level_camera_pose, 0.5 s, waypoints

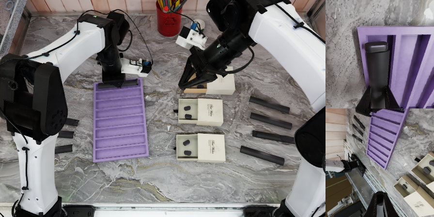R 48 493 284, -65 70 -27, 64 71 29, 11. L -159 666 391, -1 100 -2, 11 -2 -99, 20. Camera 693, -1 92 40, 100 1 0
R512623321435570473564571529011 L460666348499600498511498401020

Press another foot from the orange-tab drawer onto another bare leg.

R512623321434571473564571529000 L460666348500600499511499401032
